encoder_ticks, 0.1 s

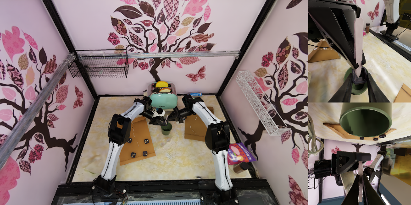R joints 18 137 123 -75 -69 86, 398 -12 179, -27 89 -37, -94 -32 -9, 9. L joints -17 138 115 -65 69 88, 397 13 135, -27 -89 -37, -96 29 -1, 31. Camera -85 39 907, 65 5 -76, 8 -100 0
2250,3604,3449,1196,1265,3030,9,1853,3613,3352,1305,2838,3049,31

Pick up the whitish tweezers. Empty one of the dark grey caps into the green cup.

2258,3600,3456,1207,1260,3033,0,1847,3627,3375,1266,2844,3071,20
